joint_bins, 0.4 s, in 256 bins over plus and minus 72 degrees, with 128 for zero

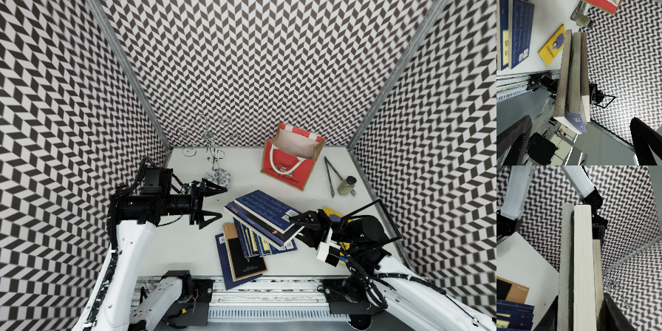R joints 34 43 18 40 -51 -46, 134 -57 300, 7 99 16, 52 -17 83, 34. L joints 1 60 66 -66 66 -55, 200 154 313, 21 -91 -35, 45 -23 86, 93. Camera -42 64 796, 63 1 -78, 0 -100 -1

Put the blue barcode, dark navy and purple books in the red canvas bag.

121 122 158 70 144 113 0 148 130 128 107 124 168 255
